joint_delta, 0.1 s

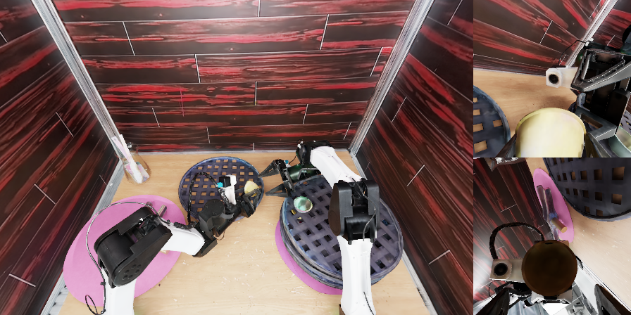R joints 5 131 116 -85 -70 12, 405 -102 176, -15 93 -35, -33 -38 -87, 77. L joints -44 114 50 65 -4 -30, 390 -53 162, 77 -64 1, -56 -66 50, 58. Camera -75 -27 796, 70 3 -71, 2 -100 -3

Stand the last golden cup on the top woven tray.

R522479459607502593499 L500501499498505503499
